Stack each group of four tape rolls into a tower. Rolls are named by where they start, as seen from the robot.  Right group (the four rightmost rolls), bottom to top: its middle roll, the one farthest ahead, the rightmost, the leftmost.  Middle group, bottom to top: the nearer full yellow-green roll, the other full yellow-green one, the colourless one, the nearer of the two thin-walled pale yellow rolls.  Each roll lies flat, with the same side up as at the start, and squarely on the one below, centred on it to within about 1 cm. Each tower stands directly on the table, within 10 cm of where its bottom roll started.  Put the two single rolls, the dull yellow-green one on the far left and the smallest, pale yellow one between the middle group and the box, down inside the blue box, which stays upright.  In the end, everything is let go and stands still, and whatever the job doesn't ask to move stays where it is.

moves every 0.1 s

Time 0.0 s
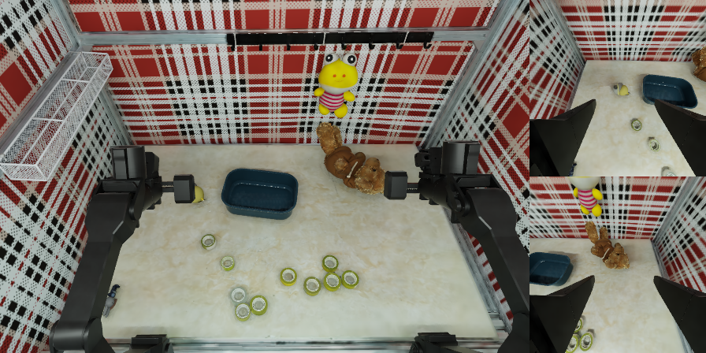C551 R589650369500564577600500500087 L436650367498565576600500502086

R493509501496498500500
R472533503487491499500
R447562501475483498500
R428584489465477495500
R422593471461474491500
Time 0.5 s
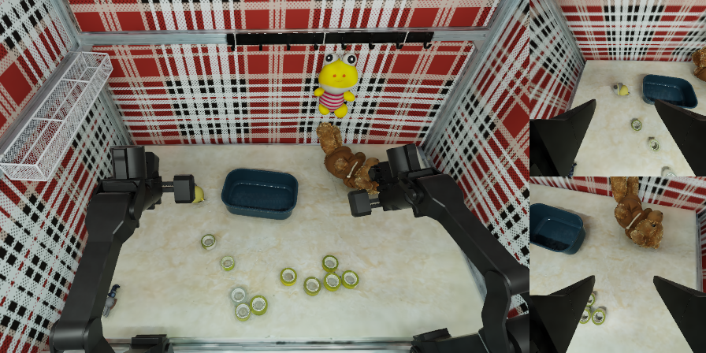C551 R567676365489588546597499525086 L436650367498565576600500502086

R427590454461473487500
R441578446465475485500
R460559449472480486500
R478534465483487491500
R492513486493495496500
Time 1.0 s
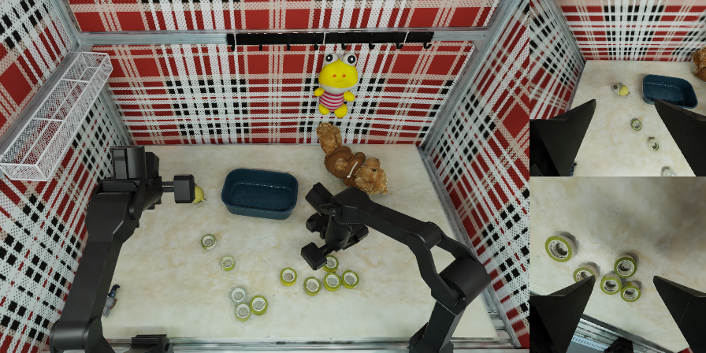C551 R545705343501600498583500556086 L436650367498565576600500502086

R498502498
hold
hold
hold
R502506501500500500472
R503511501501500500472
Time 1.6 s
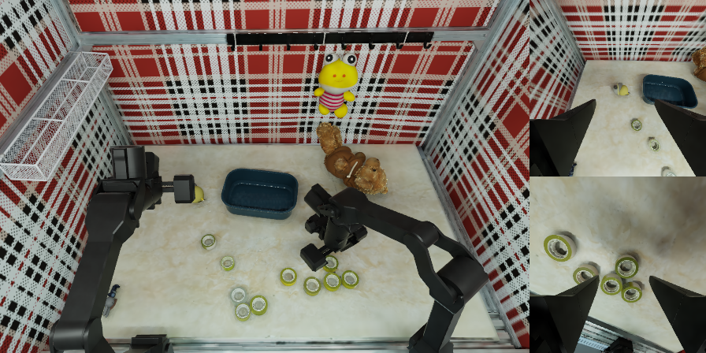C551 R545707343501600498583500556063 L436650367498565576600500502086

R504515501500500500485
R503515501500500500506
R503514502
R503515502
R502512501
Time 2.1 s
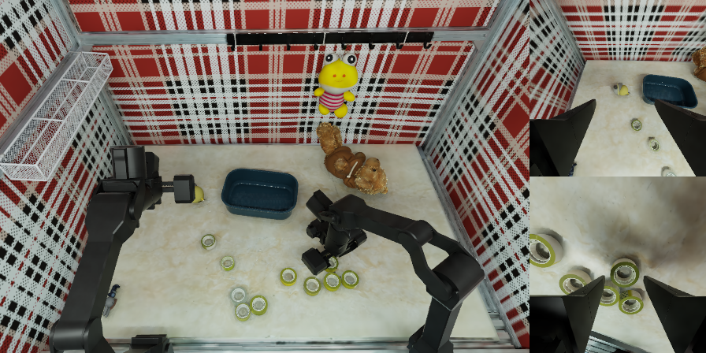C551 R547714343501600498583500556057 L436650367498565576600500502086

R502512500
R501514500
R500512499
R499506500500500500480
R500503500500500500480
